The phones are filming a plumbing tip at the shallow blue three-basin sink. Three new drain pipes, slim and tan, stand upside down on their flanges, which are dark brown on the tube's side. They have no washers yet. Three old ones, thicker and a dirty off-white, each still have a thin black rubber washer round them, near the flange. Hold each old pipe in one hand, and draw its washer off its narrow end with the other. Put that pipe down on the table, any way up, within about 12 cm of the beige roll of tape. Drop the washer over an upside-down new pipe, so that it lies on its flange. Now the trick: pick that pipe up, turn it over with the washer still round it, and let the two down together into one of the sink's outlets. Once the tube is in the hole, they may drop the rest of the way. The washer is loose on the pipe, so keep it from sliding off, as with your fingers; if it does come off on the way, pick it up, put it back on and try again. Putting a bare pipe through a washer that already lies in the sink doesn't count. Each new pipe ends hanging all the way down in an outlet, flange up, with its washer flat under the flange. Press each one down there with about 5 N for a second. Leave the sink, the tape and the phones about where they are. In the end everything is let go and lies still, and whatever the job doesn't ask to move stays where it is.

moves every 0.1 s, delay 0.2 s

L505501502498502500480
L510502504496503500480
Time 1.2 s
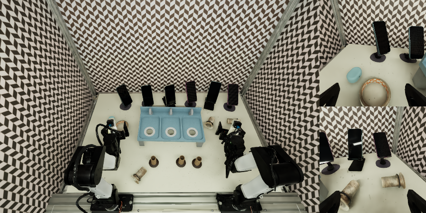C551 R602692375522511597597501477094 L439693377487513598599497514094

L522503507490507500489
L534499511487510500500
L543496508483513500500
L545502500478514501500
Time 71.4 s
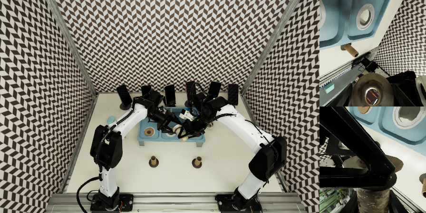C551 R530672342439576479573564524038 L527674356583552478556426537056

hold
hold
hold
hold
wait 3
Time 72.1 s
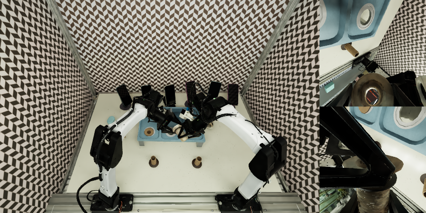C551 R530672342439576479572565523038 L526674356582552478557427537056

R501501501500500499529
R501501501500500499529
R500500501500500500521
L502500502
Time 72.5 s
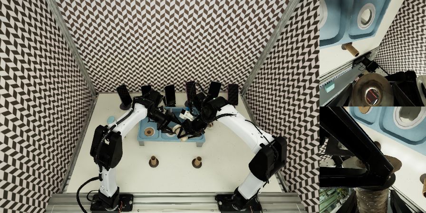C551 R530672342439576479573564524055 L526674356582553477557427537056

L502500502
L502500502
R498499501502501501500 L502500502
R498500502504503502500 L502500502
R498500504510508503500
R498500505514512505500
R496496507519516506500
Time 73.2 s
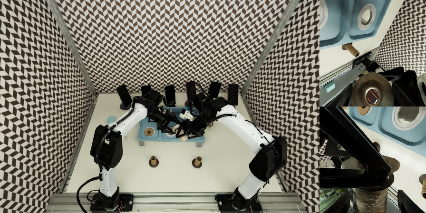C551 R530673343438577482573564523065 L526675356582553477557427537056

R492494513522518508500
R491494518523519508500
R491495522523521509500
R490493524524522509500
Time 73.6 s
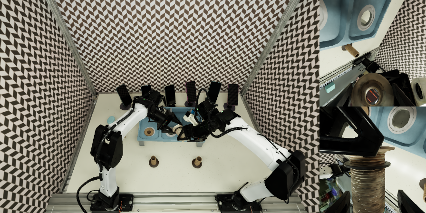C551 R531674340435576503574563524065 L526675356582553478557427537056

R491491524525522510500
R491487525526522511500
R492485526527523512500
R492483526527523512500
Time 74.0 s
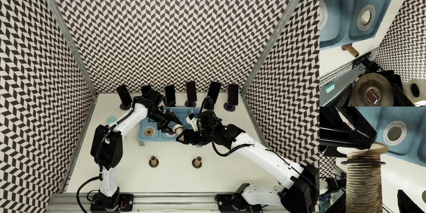C551 R530677342434570528575561524065 L526675356582553478557427537056

R493480526527524513500
R495478527528524514500
R496476526528524514500
R498474525528525515500
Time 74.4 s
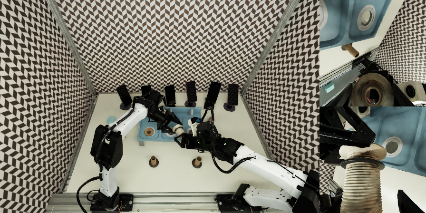C551 R528679343437561548576560524065 L526675356582553478557427537056

R498471523529525516500
R500470522529525517500
R501473522528525516500
R502474520528525516500
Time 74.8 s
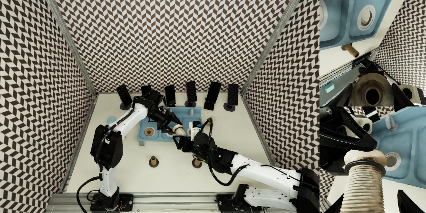C551 R526679347445541573577558525065 L526675356582553478557427537056

R504473518528525516500
R506471514528524517500
R508469512527523517500
R510469509524521517500
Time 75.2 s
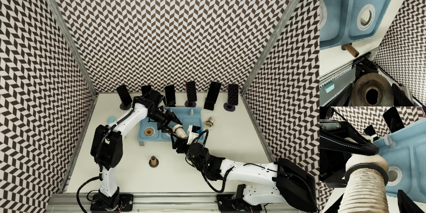C551 R524680351457521588578557525065 L527674356582552477557427537056

R512470506520518516500
R513472504515513514500
R513476502511510512500 L499502497
R511481501507507509500 L499502497
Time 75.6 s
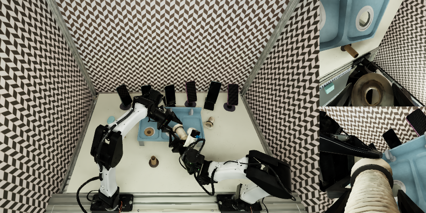C551 R523677354469502595578558524065 L527674357582552478557426537056

R508489499504505507500 L499501498
R506494499503503505500 L499501498
R505495499502503504500
R503497498502502503500
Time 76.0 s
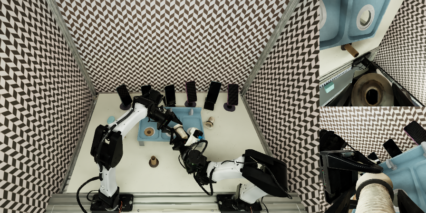C551 R525673354473496596576561524065 L526674356582552478557427537056

R502499498
hold
hold
hold
